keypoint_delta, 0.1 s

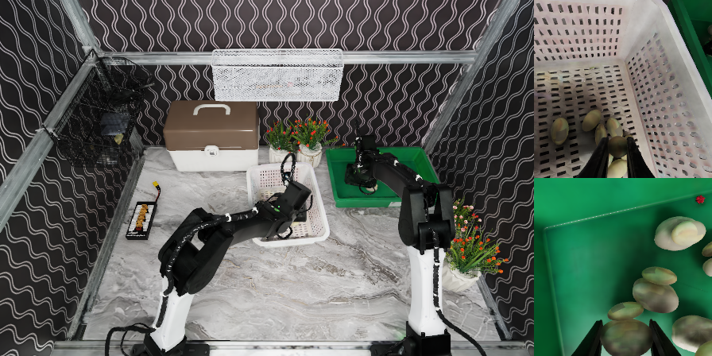R 313 848 680, 4 89 46, 98 5 -19, 42. L 82 813 545, 25 69 68, 97 -22 -13, 18. Camera 884, 0 78 63, 100 0 0

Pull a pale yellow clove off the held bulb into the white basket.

R499507499509502496495500499 L500500500493502501506499499
